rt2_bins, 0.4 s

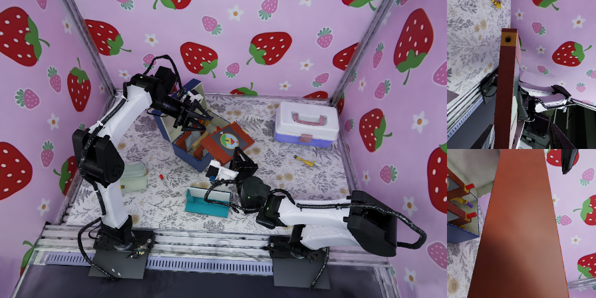R 240 -75 246, 97 23 0, 7 -29 95, 20. L 311 33 303, -22 -91 -36, 7 -38 92, 49. Camera -194 -42 911, 56 1 -83, 4 -100 1

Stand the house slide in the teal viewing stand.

0 128 128 127 127 128 127 255 128 128 128 128 128 128 116
